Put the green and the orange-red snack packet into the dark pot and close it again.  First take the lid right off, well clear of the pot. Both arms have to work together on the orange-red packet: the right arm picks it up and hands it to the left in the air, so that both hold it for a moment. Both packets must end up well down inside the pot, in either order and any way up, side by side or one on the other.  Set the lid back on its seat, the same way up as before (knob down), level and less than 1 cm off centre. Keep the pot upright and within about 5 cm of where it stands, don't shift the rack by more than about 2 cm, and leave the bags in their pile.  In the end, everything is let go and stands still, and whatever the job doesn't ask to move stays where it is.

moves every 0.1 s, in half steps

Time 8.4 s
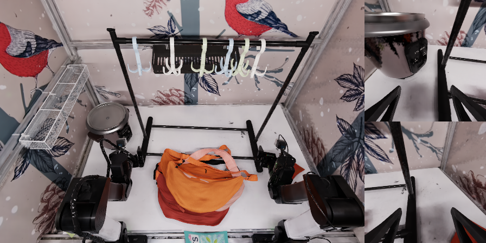C550 R602698375519525595598500481091 L437700375489531594599499512090

L510486490497506507483
L520474478495512515483
L525450473491520526472
L527440472488526535481
L515444485479530541480
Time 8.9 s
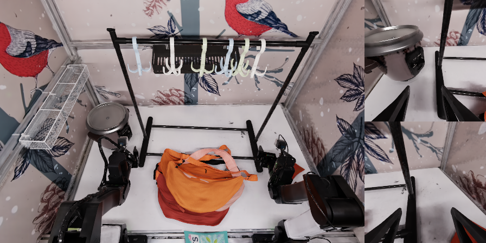C550 R602698375519525595598500481091 L439690371492531595599510505053

L512446498476532543489
L505448503472534546484
L500452500472536546489
L496452501472536546484
L498450500474538546489
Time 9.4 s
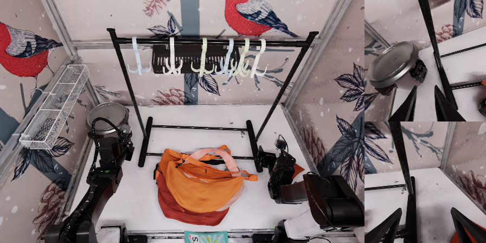C550 R602698375519525595598500481091 L438677374499541591593535485027

L490456502476538545489
L482468503477538547494
L471488508477538547494
L465496511479538547500
L460496514482538546495
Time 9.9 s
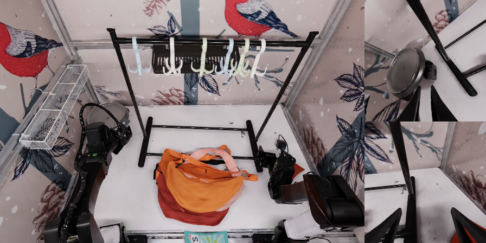C550 R602698375519525595598500481091 L430672377501553585575555464016

L459490518485538548500
L459484520487540547500
L459482520489540549500
L457482521489540547500
L457484519489538547500
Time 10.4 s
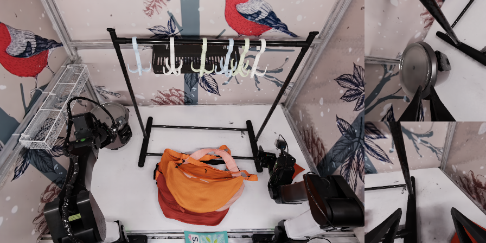C550 R602698375519525595598500481091 L418670382500561579548569446013

L457484521489538547494
L457486519489538547494
L458486524486538545500
L459488528486536541500
L473492550484532534496
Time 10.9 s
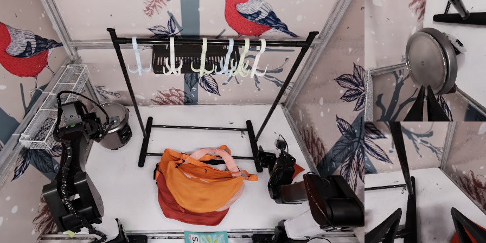C550 R602698375519525595598500481091 L408668389497567574517574434002

L484498564483528526500
L493500550485520517500
L504506550485514509500
L515506548485510505500
L517502558486508503500
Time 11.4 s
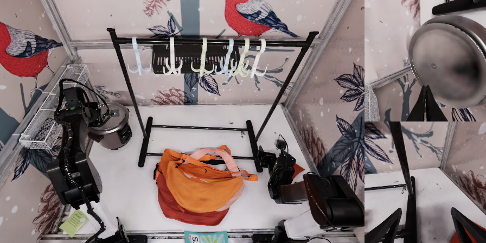C550 R602698375519525595598500481091 L405668400497572570504570428000

L516508550486506501500
L511510524487504498500
L507508517489502498500
L509506515490502500500
L510502520492504500500
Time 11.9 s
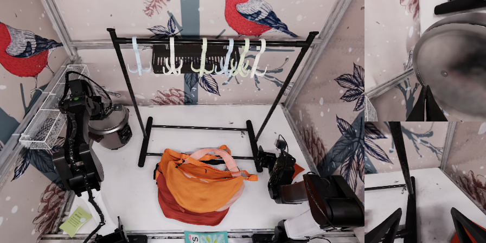C550 R602698375519525595598500481091 L406669409498575566502566425000

L512506518492504500500
L511508514491504498500
L509506513494502499500
L509506515494502499500
L511506514494504499500
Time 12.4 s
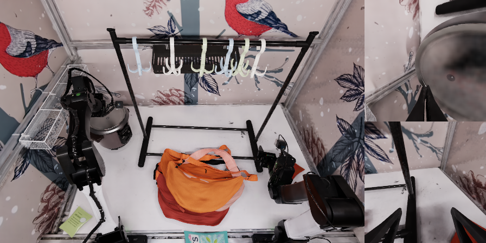C550 R602698375519525595598500481091 L406669413499577564501564423000

L510504510494504499500
L509506502496502499500
L509506496
L509504496
L510504498
L510504498
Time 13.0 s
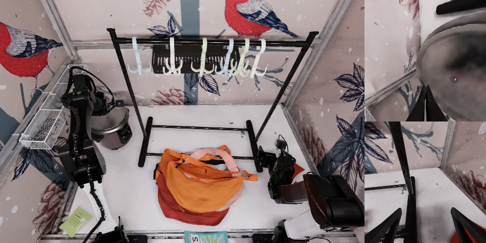C550 R602698375519525595598500481091 L407669414499577563501563423000

L507504497
L506502497
hold
hold
hold
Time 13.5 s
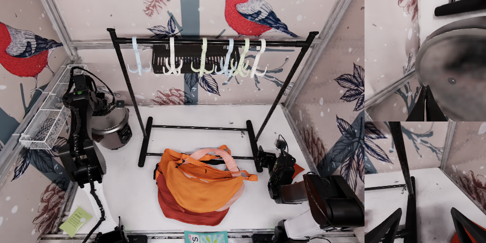C550 R602698375519525595598500481091 L407670414500578562500562422000

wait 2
L501500524506500499500
L499502549510500500500
L498502576516500499500
L497504590522500498500
L495500570518498499500
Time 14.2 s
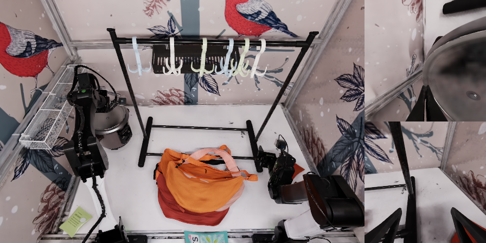C550 R602698375519525595598500481091 L407672423500575566499566425000

L497500556516498499500
L497498549516498499500
L498500541514500497500
L496508531508500498500
L496510523
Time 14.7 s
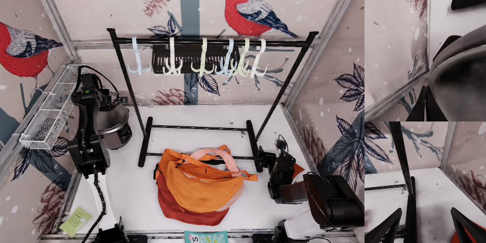C550 R602698375519525595598500481091 L407675428500573568499568427000

L497510517504498497500
L499512515
L499518515
L498518513
L500520508500500498500
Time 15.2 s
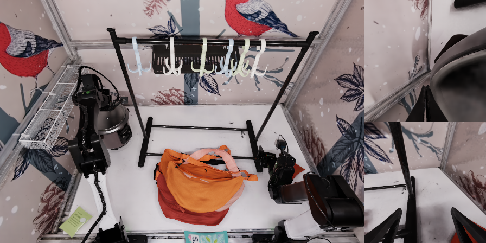C550 R602698375519525595598500481091 L407676430499572569499569428000

L501520504495500497500
L501518496491500498500
L500520490489498498500
L501520485489498498500
L502522481487500498500
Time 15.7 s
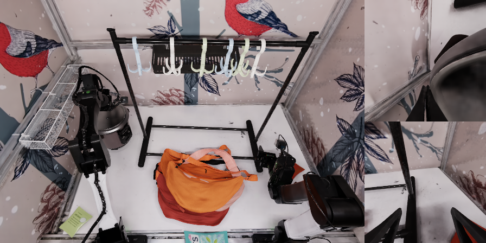C550 R602698375519525595598500481091 L407676430500573569500569427000

L502522481487500498500
L502522481487498498500
L502522481487498498500
L502522481487500498500
L501522482487500498500
L501520482489498498500
L501520484489498498500
L501518485491500498500
L500514488492500500500
L500512490494500499500
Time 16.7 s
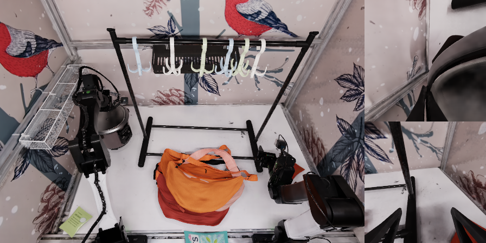C550 R602698375519525595598500481091 L407677429500574568500568426000

L500512490494500499500
L499504496498500498500
L498494502504500499500
L500484500506500499500
L500474500508500498500
L500474490504500499500
L500472480500500498500
L501474475498500498500
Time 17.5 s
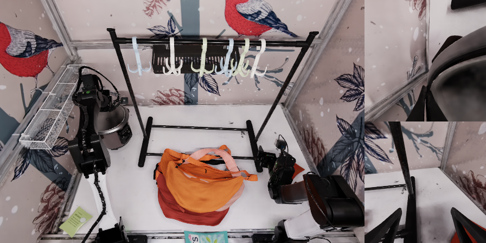C550 R602698375519525595598500481091 L407677429500574568500568426000

L501478473496500499500
L502486479
L501494485496500499500
L499502494
L496506501498500500500
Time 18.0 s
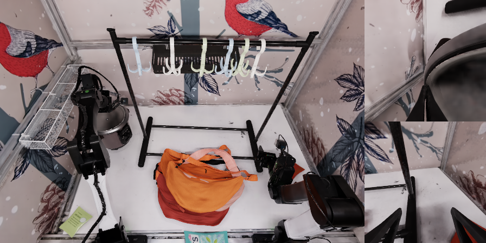C550 R602698375519525595598500481091 L408676425500576565500565424000

L494510503
L494514503
L493514507
L492516512
L492516514502498500500
L491516518
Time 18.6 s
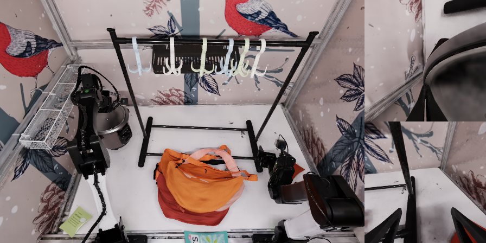C550 R602698375519525595598500481091 L408676425501577564500564423000

L491518518
L491518518
L491518516
L493518518
L493518516
L492518514
L494518513
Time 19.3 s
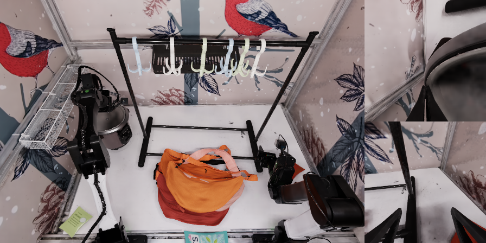C550 R602698375519525595598500481091 L408676426500576565499565424000

L496516511
L495518507
L495518507
L497518505
L499518504
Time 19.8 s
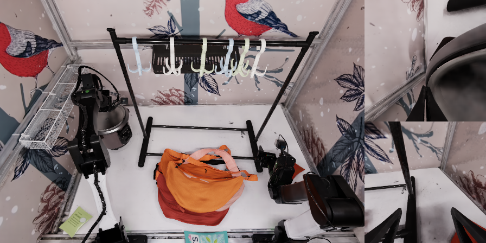C550 R602698375519525595598500481091 L408676427500575566499566425000

L498516502
L498516500
L498516500
L498518502
L498520502
L498522502496498499500
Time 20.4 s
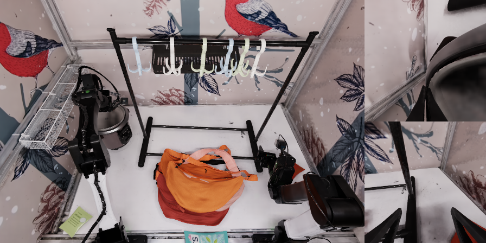C550 R602698375519525595598500481091 L408676427500575566500566425000

L498522500494498499500
L500520498494498499500
L499520496494498499500
L499520494491498498500
L499520494491498498500
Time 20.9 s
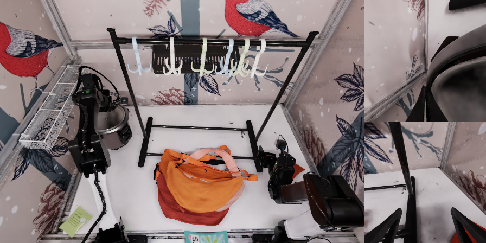C550 R602698375519525595598500481091 L407676428500575566500566425000

L499520494494498499500
L500520492494500499500
L500516490494500499500
L503512485491500498500
L503514485491500498500
L503508485493500497500
L503502485498500498500
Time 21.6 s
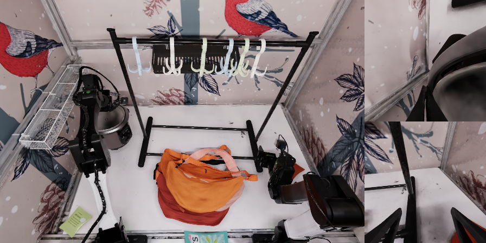C550 R602698375519525595598500481091 L407677429499574567499567426000

L505502483496500499500
L505500475491500498500
L506502466487500496500
L507504460483500497500
L508504460483500497500
L510508455481500498500
L509510451479500498500
L509510451479500498500
L509510451479500496500
L509510451479500496500
L511510451479500496500
L511510451479500496500
L511510451479500496500
L511510451479500496500
L511510451479500498500
L510504459483500497500
L510498468489500496500
L508492476493500497500
L507486484497500496500
L507484484
L505484485
L506484480
L508484476493500497500
L508486470491500498500
L507488464487500498500
L507492460485500497500
L508492458483500497500
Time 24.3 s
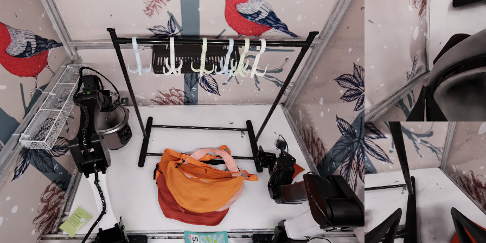C550 R602698375519525595598500481091 L407678430499573568500568427000

L509494462485500499500
L508494466487502498500
L506494468487500498500
L506494468487500498500
L508494470490502500500
